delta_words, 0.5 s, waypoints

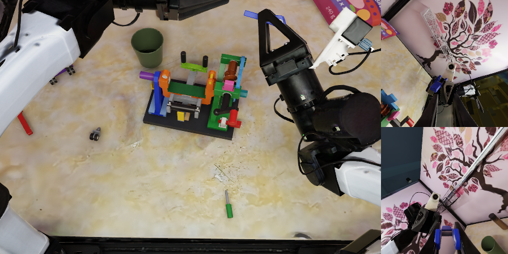R 114 368 339, -45 -44 78, 36 71 60, 24. L 40 335 359, 100 7 -3, 5 -86 -50, 25. Camera 712, -1 91 41, 100 1 0

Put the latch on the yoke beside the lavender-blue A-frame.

R right 0 tipaway 1 close 24 L left 6 up 18 near 30 tipaway 50 cw 1 tipright 11 open 6
